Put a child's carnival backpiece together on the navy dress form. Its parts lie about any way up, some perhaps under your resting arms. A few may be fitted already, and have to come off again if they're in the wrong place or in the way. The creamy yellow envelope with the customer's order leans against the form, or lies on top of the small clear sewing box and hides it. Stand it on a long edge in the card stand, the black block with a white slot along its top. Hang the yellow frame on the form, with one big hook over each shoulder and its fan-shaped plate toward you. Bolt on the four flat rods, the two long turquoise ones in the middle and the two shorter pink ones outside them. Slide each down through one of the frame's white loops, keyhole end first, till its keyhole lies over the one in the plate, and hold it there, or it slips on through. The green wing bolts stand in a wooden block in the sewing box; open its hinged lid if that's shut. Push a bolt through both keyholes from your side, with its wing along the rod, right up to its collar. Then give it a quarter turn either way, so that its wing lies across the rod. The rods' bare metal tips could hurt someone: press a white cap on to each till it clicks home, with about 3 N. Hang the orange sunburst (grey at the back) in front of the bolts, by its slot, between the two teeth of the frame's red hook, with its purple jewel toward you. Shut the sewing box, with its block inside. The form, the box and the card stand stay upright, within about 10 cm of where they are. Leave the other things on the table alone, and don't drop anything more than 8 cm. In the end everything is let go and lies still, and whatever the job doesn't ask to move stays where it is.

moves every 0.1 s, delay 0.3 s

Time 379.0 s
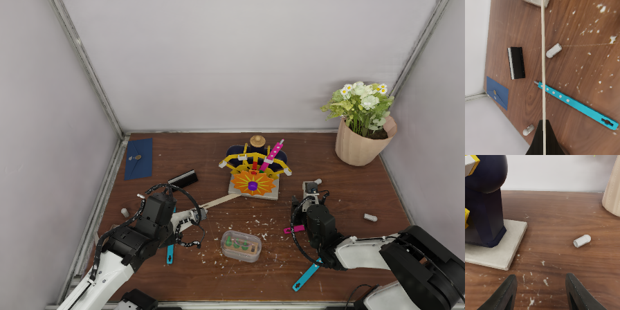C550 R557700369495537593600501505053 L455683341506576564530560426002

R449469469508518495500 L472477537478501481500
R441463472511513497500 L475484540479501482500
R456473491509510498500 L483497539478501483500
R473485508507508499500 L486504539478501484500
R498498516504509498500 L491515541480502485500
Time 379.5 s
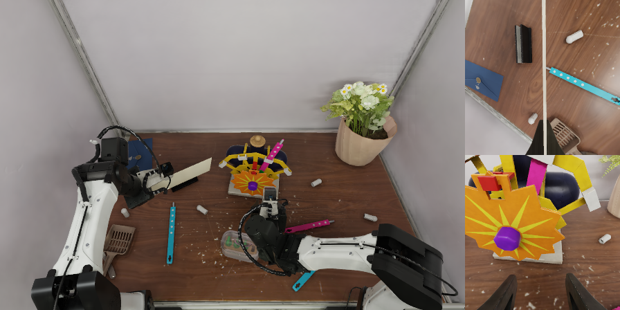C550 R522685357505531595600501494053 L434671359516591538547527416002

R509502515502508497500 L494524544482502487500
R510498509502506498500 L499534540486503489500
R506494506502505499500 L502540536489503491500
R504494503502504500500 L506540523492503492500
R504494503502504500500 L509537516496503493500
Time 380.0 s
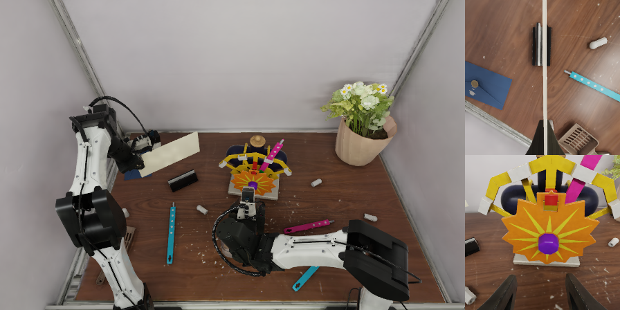C550 R511683357510526596599500490053 L424674383526594521552505415002

R504495503502504499500 L511533505496503493500
R504495503502504500500 L511534500497503494500
R504496503502503499500 L511530496496502494500
R503498502 L511524494496502494500
L511510497499502495500
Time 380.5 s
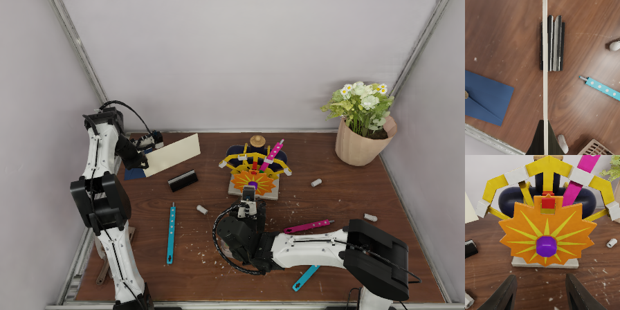C550 R512682358511525596599500488053 L422687392529595513552496415002

L510504499500502495500
L510501499500502495500
L510499498500502495500
L510499498500502495500
L510499497499502495500
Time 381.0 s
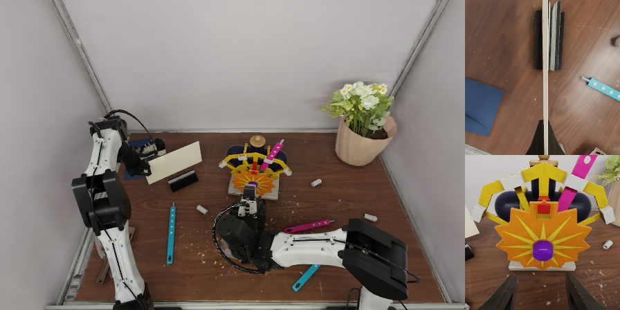C550 R513681359514523596599499486053 L423695390530595510552492415002

L510500497499502495500
L508500497499502496500
L505501497499502498500
L503501497
L501501497
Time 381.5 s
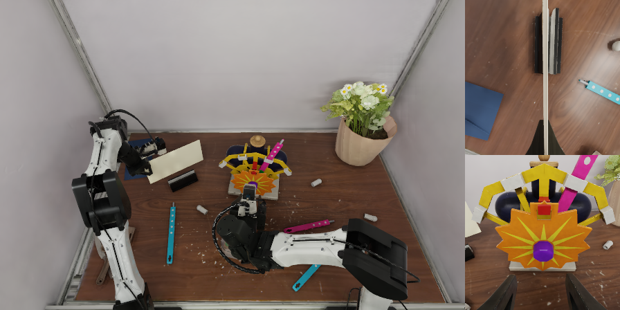C550 R513681359514523596599500486053 L424694391533594510551491415002

L500501498
hold
hold
hold
hold
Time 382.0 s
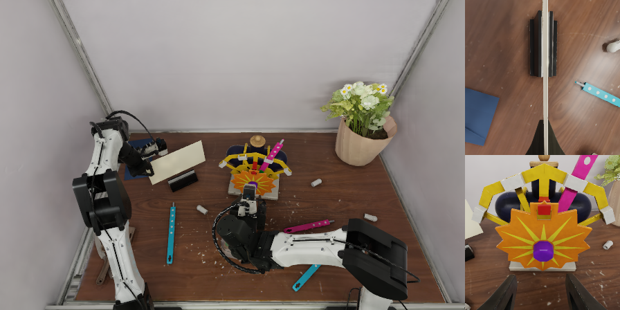C550 R513681359514523596599500486053 L426695390535593509550490414002

R498500503500499501500 L500501502501501500500
R495498506501497502500 L500503503503502499500
R497502515500497502500 L501507502503502499500
R500506522500497501500 L501510502503502499500
R504511527 L500509505504501500500
R506513528499499499500 L499507507505500500500
R503510521 L499507508505500500500
R500507513499498499500 L499508507505500500500
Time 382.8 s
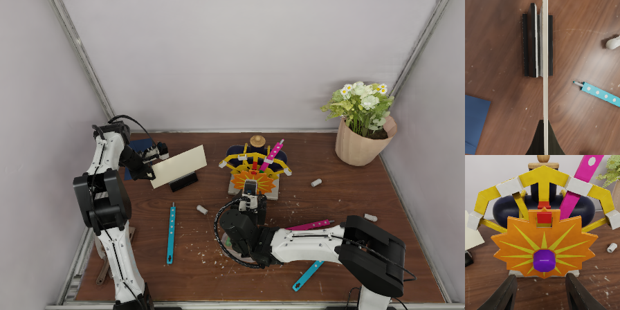C550 R514681364514523596599502486053 L426699388536593506548487413002

R496502506 L499510507505500501500
R495499502 L499511506504500501500
R495499501 L499509504503500501500
R496499501 L499506503
R496499501 L499503503
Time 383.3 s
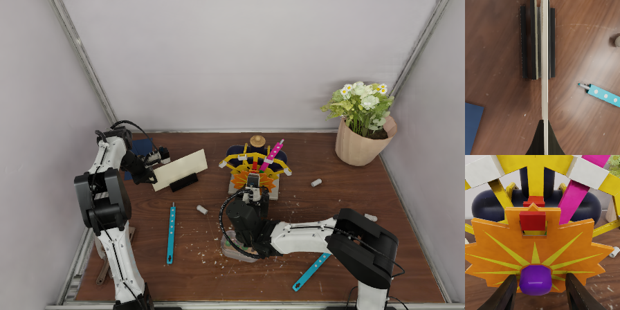C550 R516685371516524596599499484053 L427705388537593506548487413002

R496499501 L499499503
R497499501 L499498504
R497499500 L499498504
L499498503
L499498503
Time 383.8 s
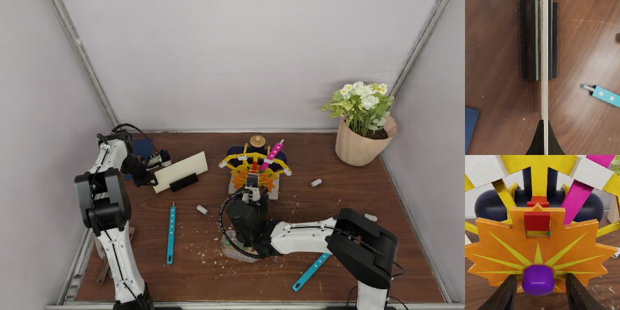C550 R516685371514524596599499486053 L427707388537593507548488413002

L499498503
L499498503
L499498502
L499498501
L498498501
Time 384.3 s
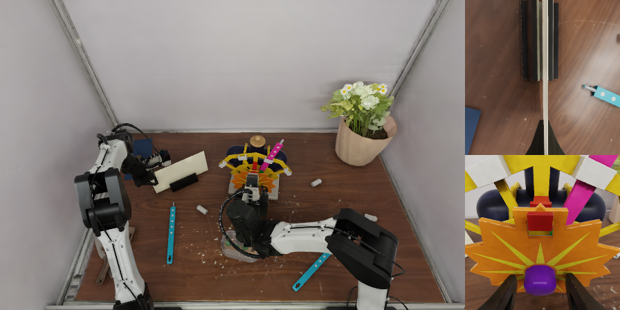C550 R516685371514524596599499486053 L427707388536593508548489413002

hold
hold
hold
hold
R501500500500501500460 L499500500500500500534
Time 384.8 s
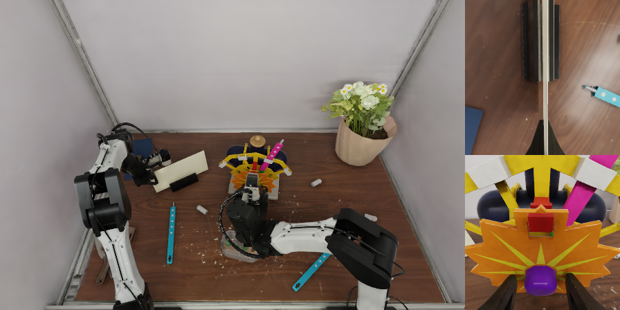C550 R515685371513524596599500486053 L427707389536593509547490413002

R501500500500501500460 L499500500500500500534
R501500500500501500467 L499500500500500500522
R501500500500500500471
R501500500500500500471
R501500500500500500471
hold
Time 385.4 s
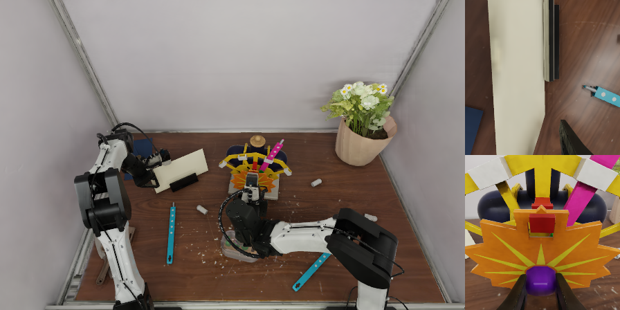C550 R515685371514524596599500486030 L427707389536593509547490413035

hold
L497500498
L494500496500502500500
L486501491
R501499499 L477501486499500500500
R501497499 L477501486
R501495499 L482501486498498499500
R501493500 L492502489
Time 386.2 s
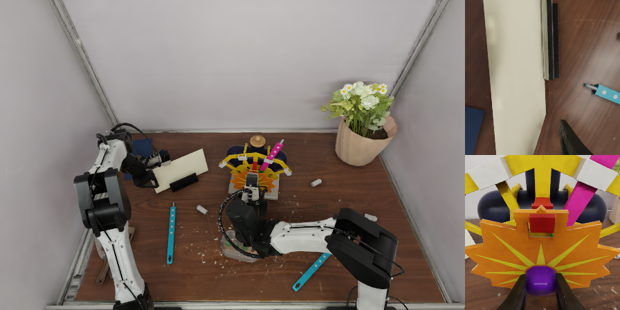C550 R515685371514524596599500486030 L425707389536593509545491411035

R501491500 L499503491
R501491500 L500503492
R501491499 L500503493497499499500
R501492499 L500503493497499499500
R501492499 L500502493
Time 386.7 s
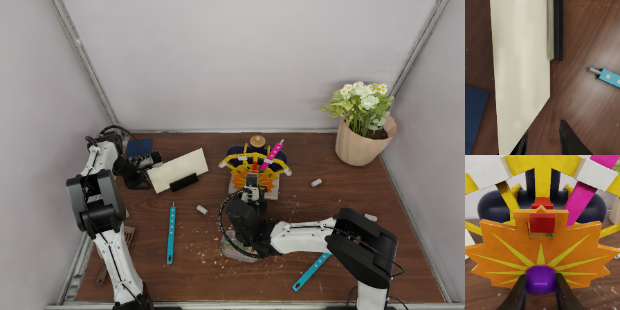C550 R515685371514524596599499486030 L420706387536593510547492412035

R501491500 L500502494
R501491500 L499501495
R500492500 L499500497
R499492500
R499493501
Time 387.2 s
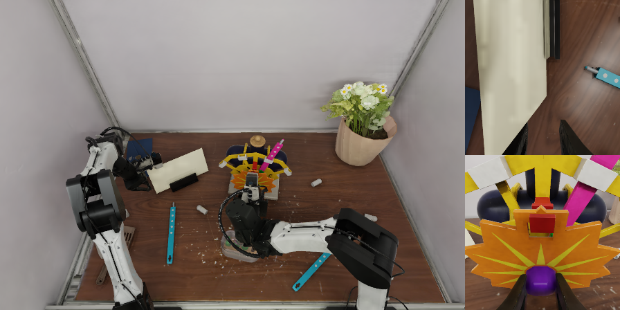C550 R515685371514524596599498486030 L420707385536593509547490412035

R499496501
R499498500
hold
hold
hold
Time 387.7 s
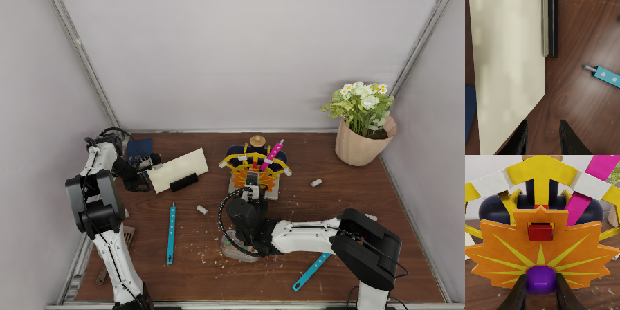C550 R516683371514524596599499486030 L420707385536593508547489412035

R500499499501501501490
R500500497
R500500495
R500500494
R500500492
R500500491
R502500490
R502501491
R502502491
R502503493
R503503494
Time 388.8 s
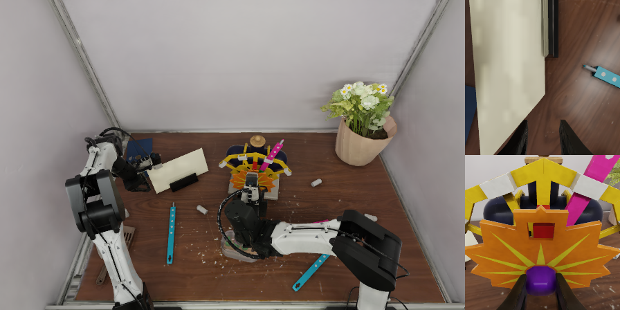C550 R515682369513524596599500486030 L420707385536593508547489412035

R504503495
R504503496
R504503496
R504503496
R503503497
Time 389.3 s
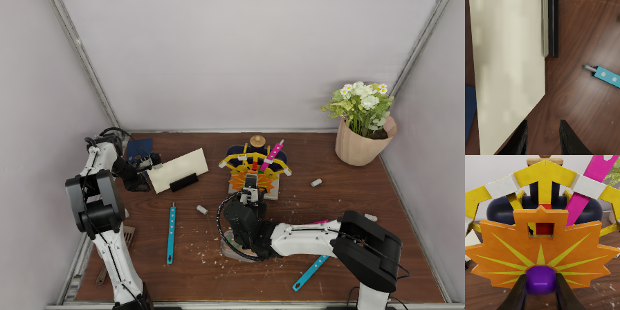C550 R514682368513523596599501486030 L420707385536593508547489412035

R503503498
R502503499
R501503499
hold
hold
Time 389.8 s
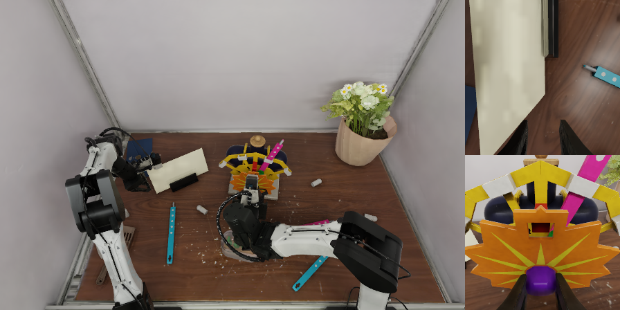C550 R515682367514523596599501485030 L420707385536593508547489412035

hold
R502502496499501499490 L499499496499499501540
R504503492499502499490 L498496492497497501540
R502509480495497494490 L499487478494495503537
R500514470491492489490 L499477465491492506517
R518520471482485480490 L516472453488496508509
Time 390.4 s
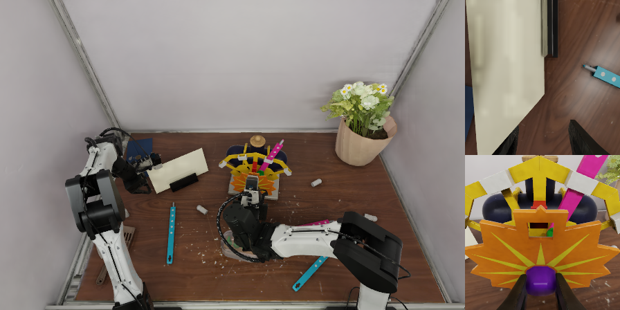C550 R515683367515524596599500485030 L420707384536593508547489413064

R537524477475480473490 L532472449487500510500
R560531488469479467490 L552482451486508510500
R571536496465479464490 L566491455486514510500
R572542497462477462490 L570498461487519511500
R570546493459474462490 L568501465489521512500
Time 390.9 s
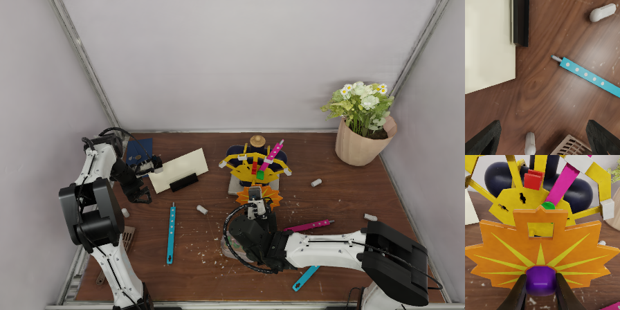C550 R523686357508536593598481499030 L425697370529596501551485415091

R565543489457471464490 L567499467493522512500
R563539487456468466490 L566497468496523512500
R559530489456465470490 L565494467500524512500
R555520492456463474490 L565491467503524511500
R550506503458460480490 L564487468507523509500
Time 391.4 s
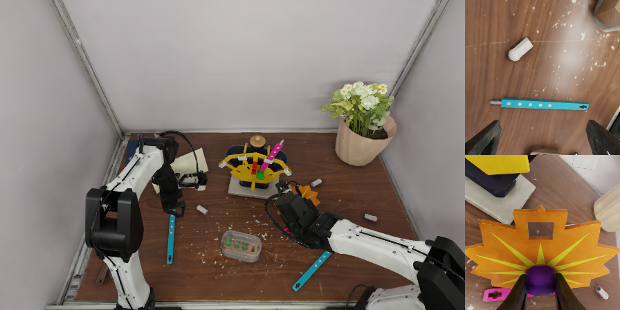C550 R552695358514565575584452526030 L454695358517597484527479406091

R548502510458458483490 L564483469510522506500
R550505517458456485490 L566478473515521501500
R551507520458455487490 L568475474517520497500
R552514529460456490490 L554487478515515496500
R553520535462457492490 L540500484511511495500
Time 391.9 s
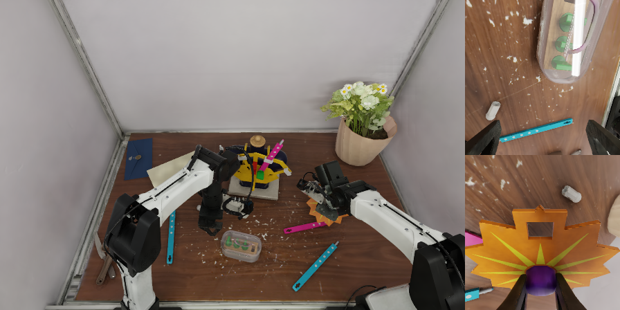C550 R582698362522589539550455575030 L487692341499599485488485402091

R545533538468464495490 L519510494507505498500
R536543537474471497490 L505514500504500501500
R519543521482480499490 L502509504503499501500
R509539507487487501490 L503504505
R502532497491492502490 L503502506
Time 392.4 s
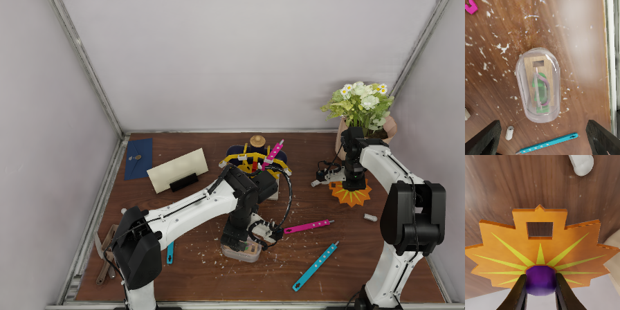C550 R606703382526596512510485598030 L504689330501600497467497406091

R501530496493494502490 L503501505
R499531493493496502490 L503501505
R499531490491497502490 L502501504
R500524490492497502490 L502501503
R500519492493498502490 L501501502
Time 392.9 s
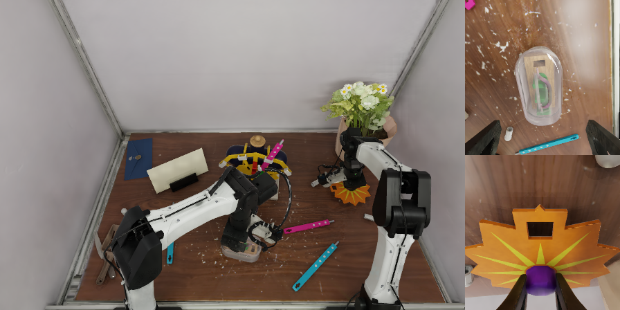C550 R609712387526596507498493600030 L504690330501600498468498405091

R500516492494498502490
R500516492494498502490
R500516492493498502490
R500515492493498502490
R499513493494498502490
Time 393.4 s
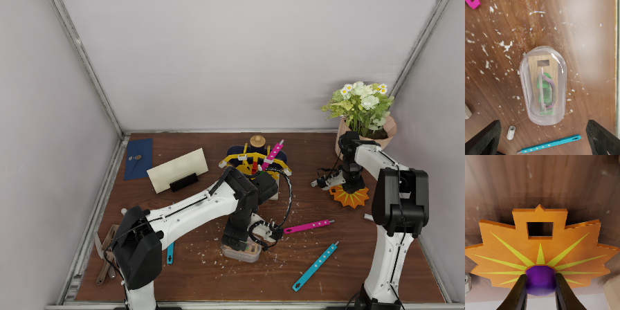C550 R609715386526596506498495600030 L504690331501600500468500405091

R499508494496499502490
R499503496497499502490
R499503496497500502490
R499503497
R500502497
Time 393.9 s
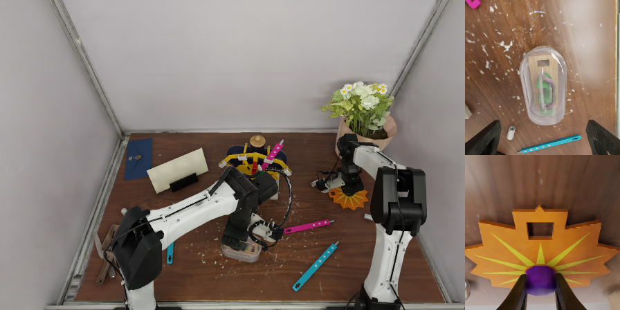C550 R609718385526596503496498600030 L504690331501600500468500405091

R500502498
R500501498
hold
hold
hold
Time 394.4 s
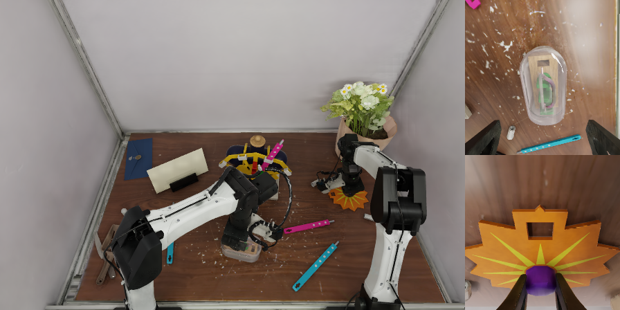C550 R609719385525597501496500600030 L504690331501600500468500405091

R500501499500500500523 L505504502501497498500
R500501499500500500523 L509507504502493496500
R500500499500500500521 L510518503502492496500
R500499502 L509528501501493497500
R499495498500500500500 L504535497499495499500
R498492494498501500500 L502536496499497500500
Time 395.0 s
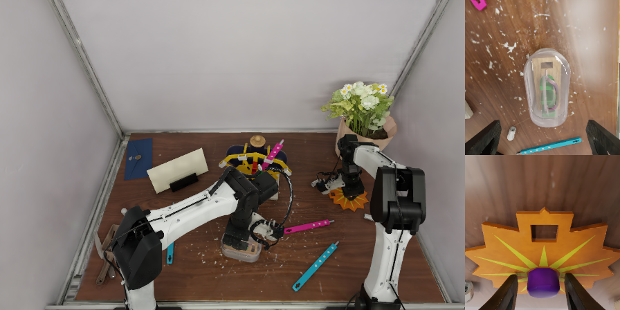C550 R609719384525597499496502600051 L506691332503600501471502404091

R495481495499500500500 L500528496499499501500
R493471498500500500500 L500520496499500501500
R493469504503500500500 L502510498
R494469510506500500500 L502506498
R494475509507500500500 L501504497
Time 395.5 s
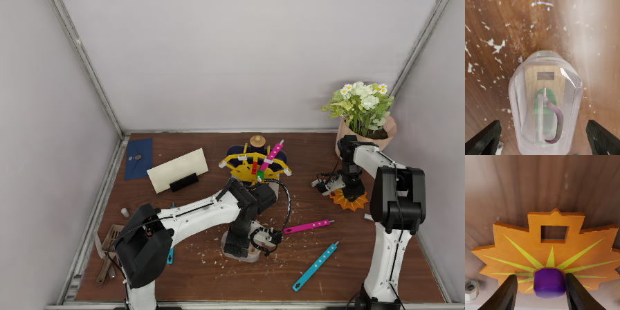C550 R609719382524597496496505600052 L505703331501600500477500403091

R494478508506500500500 L500504497
R495479508507500499500 L500504497
R496479508507501499500 L499504497
R496480509507501499500 L499504497
R496480509507501500500 L499502498
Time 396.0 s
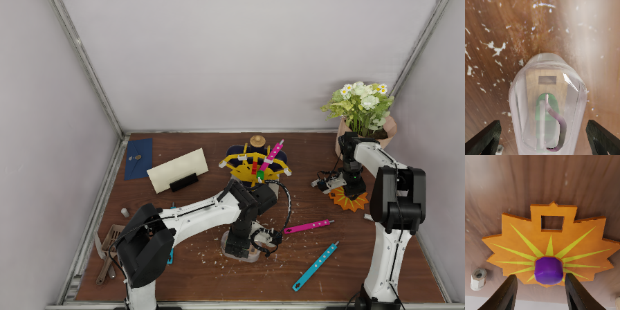C550 R609716382524597495495507600052 L505704331501600500477500403091

R496482508506500500500 L500501499
R498487506505500500500
R499495503
hold
R500504500
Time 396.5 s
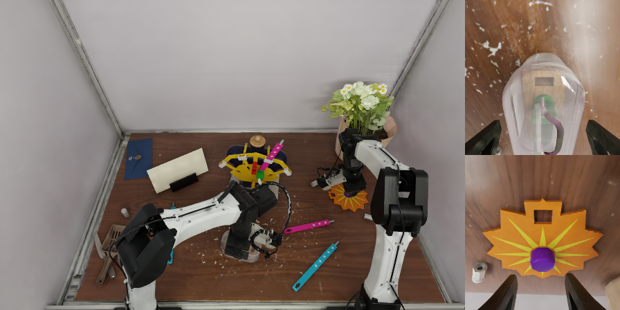C550 R608711384525597500495501600052 L505705331501600500476500403091

R500504500
R500504500
R500503500
R500503500
R500503500
R500503500
R500503499
R500503499
R500503498
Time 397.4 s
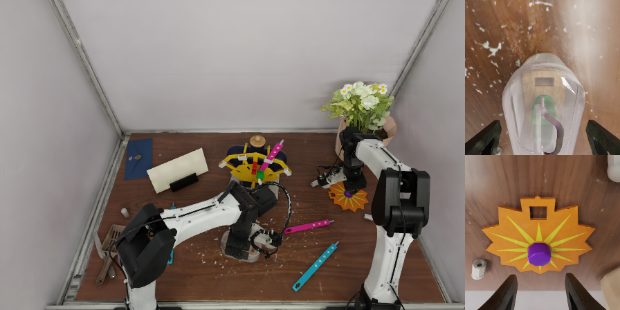C550 R607710385525597502496499600052 L505705331501600500476500403091

R500503498
R500503498
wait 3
L500500500500500500471
L500500500500500500471
L500500500500500500485
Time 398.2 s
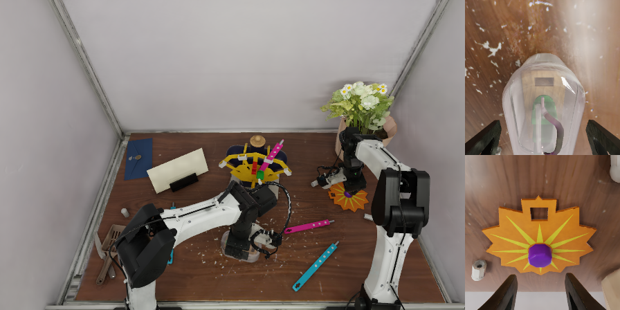C550 R607710384525597501496500600052 L505705331501600500476500403091

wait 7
L502499505504499499500
L505498511509498497500
L506495513517497495500
L506492514524496493500
L506489513530496492500
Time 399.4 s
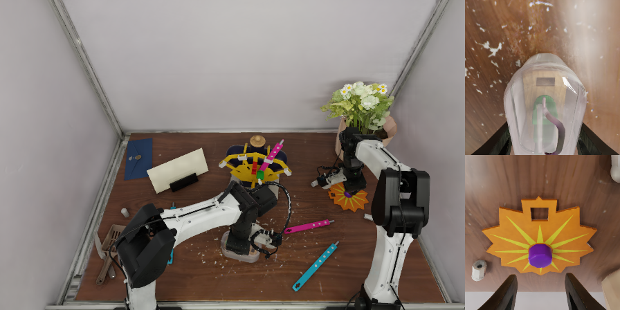C550 R607710384525597501496500600052 L505705331501600500476500403065

L505487513533495491500
L505486512534495490500
L504485512535495490500
L504484511534495489500
L504483510534495489500
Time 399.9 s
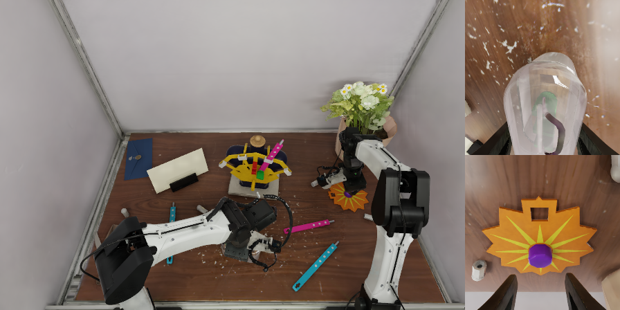C550 R607710384525597501496500600052 L505703330506596526477527406065

L504482509534495488500
L504481507534495487500
L504481505534495487500
L504481504533495486500
L501487500527497489500
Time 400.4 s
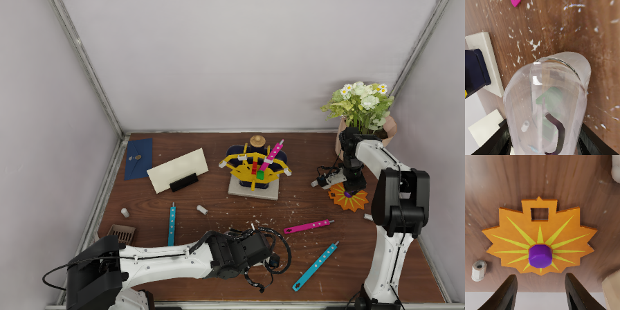C550 R607710384525597501496500600052 L505700328515579560481562424065

L499494497522498491500
L498497497514499494500
L498500497508500497500
L498501500503500498528
L499501500501499499528
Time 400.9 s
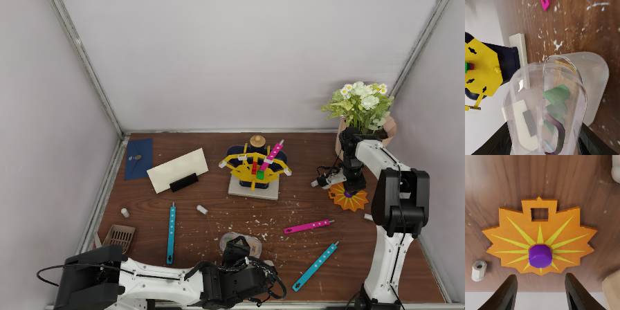C550 R607710384525597501496500600052 L504699326521552583487585449065

L500499501501499499515
L503494502502499497500
L503491502502499496500
L503491503502499496500
L503491503502499496500
